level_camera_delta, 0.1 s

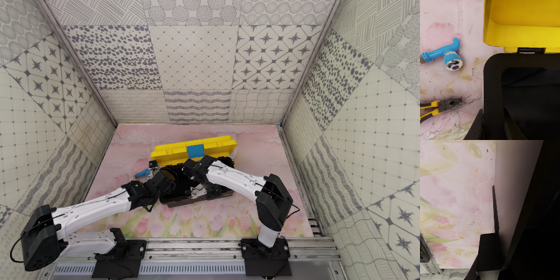R 28 759 321, 23 97 12, -20 -7 98, 17. L -226 760 370, -6 74 67, 98 -7 17, 20. Camera 884, 0 77 63, 100 0 0

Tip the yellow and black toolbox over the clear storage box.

R499500495499499499483 L496507497500500504480
